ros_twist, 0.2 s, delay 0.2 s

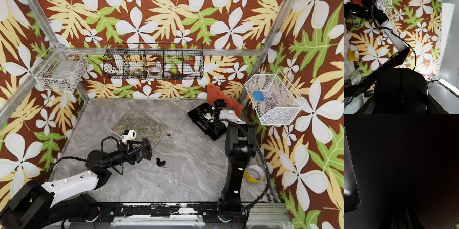R 467 -341 28, 27 -12 -95, 57 -78 26, 12. L 199 46 275, 23 -94 26, -4 26 97, 57. Camera -118 -57 882, 63 -1 -78, 0 -100 1

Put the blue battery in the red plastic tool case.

right_twist: {linear: {x: 0.000, y: 0.000, z: 0.001}, angular: {x: 0.00, y: 0.01, z: 0.00}}
right_gripper: {position: 0.008}
left_twist: {linear: {x: 0.000, y: 0.000, z: 0.000}, angular: {x: 0.00, y: 0.00, z: 0.00}}
left_gripper: {position: 0.030}
